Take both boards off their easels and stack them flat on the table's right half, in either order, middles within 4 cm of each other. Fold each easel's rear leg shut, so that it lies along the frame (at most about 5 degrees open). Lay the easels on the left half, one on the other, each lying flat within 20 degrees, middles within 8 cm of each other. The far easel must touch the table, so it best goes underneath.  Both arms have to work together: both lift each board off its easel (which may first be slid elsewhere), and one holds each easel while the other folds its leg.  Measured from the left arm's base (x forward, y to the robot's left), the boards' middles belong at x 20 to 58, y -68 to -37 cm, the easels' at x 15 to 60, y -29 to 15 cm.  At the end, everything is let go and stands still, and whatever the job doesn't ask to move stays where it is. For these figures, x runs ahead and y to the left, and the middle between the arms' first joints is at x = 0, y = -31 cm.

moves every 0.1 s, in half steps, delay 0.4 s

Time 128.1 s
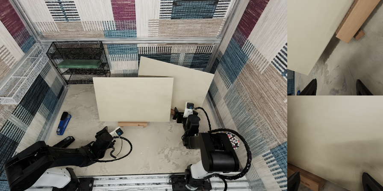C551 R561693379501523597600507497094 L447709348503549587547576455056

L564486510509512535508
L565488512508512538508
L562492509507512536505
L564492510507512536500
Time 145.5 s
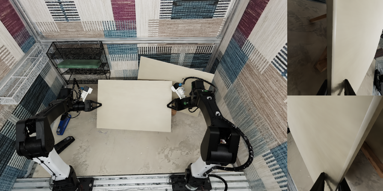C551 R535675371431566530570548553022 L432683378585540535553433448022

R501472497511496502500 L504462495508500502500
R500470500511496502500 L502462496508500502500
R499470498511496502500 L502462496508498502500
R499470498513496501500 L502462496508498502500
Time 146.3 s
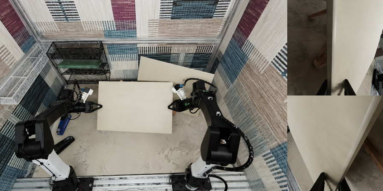C551 R536675369431566529569550553022 L433682376584541535554433449022

R499494506 L499496503
R501496504 L499496503
R499498506
hold
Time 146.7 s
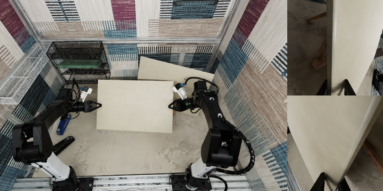C551 R536673369430565530569549554022 L433679375584541536554434448022

hold
hold
hold
hold
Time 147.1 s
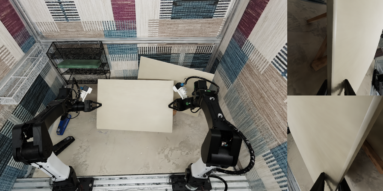C551 R536672369430565531569548555022 L433679375584540536554434448022

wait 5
R508518487493498500500 L508520476493498500500
R516536470484496501500 L515536454483496499500
R522552454475494502500 L523552430474494501500
R517548457475496502500 L520544443477494501500
R519550449471496503500 L522546440474494501500
R520550441468498502500 L523546434472494502500
R526558427463498503500 L528554419467494501500
R518548437468500502500 L521544438472496502500
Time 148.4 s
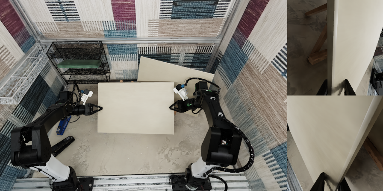C551 R539676366430567525567550554022 L436683368584543534555431453022

R519548435468500502500 L523546437471496500500
R523548430465500502500 L525548430468496499500
R527556417458498502500 L530556412463494498500
R519546432462498501500 L524546431468494499500
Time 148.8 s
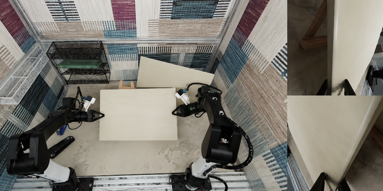C551 R542681359429568517566556551022 L439688359583547531556427461022

R520548433462498501500 L524548431468494499500
R523552430461500502500 L525550430466494499500
R528562419453498502500 L531558417460492501500
R519550432460500501500 L523548434464494500500
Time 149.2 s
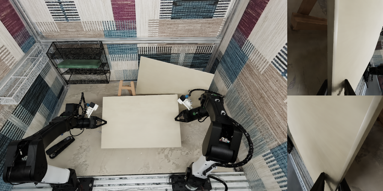C551 R546686352429569508565561546022 L443693349582550526556423470022

R519558439458498502500 L523550437462492501500
R520566443456498503500 L524556438461492502500
R520576441452496503500 L524562431456490503500
R517584446453496505500 L520572441459490503500
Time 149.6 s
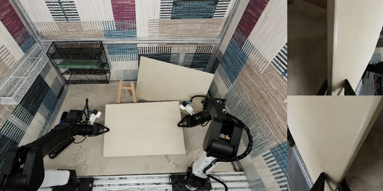C551 R550693346428569499564567539022 L447698340582554521558420481022

R512586456459496503500 L515574454465490502500
R508590466463496503500 L512580463468492502500
R505576468471498503500 L507574474474494501500
R502558467477500501500 L504564481483496499500
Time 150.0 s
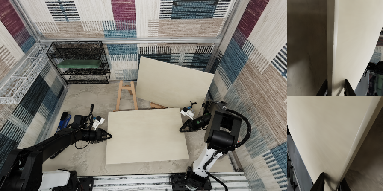C551 R554704342427567487561573530022 L451705333580558515560420494022

R501530468483500499500 L502542484489496498500
R499514467483502499500 L501528483489496498500
R497508466481502501500 L499518481487496499500
R497506463481502501500 L499518481487496499500
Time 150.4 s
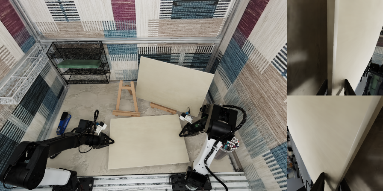C551 R555716342426564480559576525022 L452714330578561511561421503022

R500502464480502499514 L496514479484496498514
R503498462480500499508 L493510478484496498509
R519492463478502503500 L474508479489498498500
R537490466478502503500 L459504482
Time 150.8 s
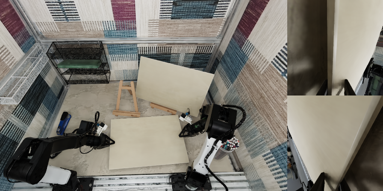C551 R555717342426565481560576526022 L452716330578561512561421501022

R545460467476502504500 L451472485499504496500
R540432463474500505500 L458440480503510493500
R488422465471502510500 L484428498506502494500
R440420468468508517500 L508438509504492495500
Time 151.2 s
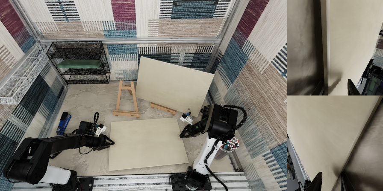C551 R559718342428567483562574528030 L448717329576563512562423511031

R416426472468512517500 L523462509499484496500
R402424483469516518495 L527474523495476496504
R398426488468522521495 L526480538499466498500
R406432488467524522500 L522486543499466498500
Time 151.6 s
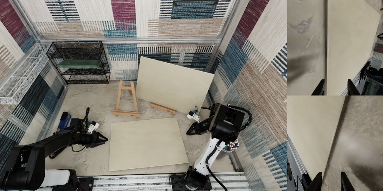C551 R566713344429569484564572529030 L442708332576562518562422510031

R406432493467524522495 L522488548502462499500
R405432498468524524495 L521488553503458498500
R411436500468522524500 L522490550506460498500
R412434506470522523500 L522490555508460497506
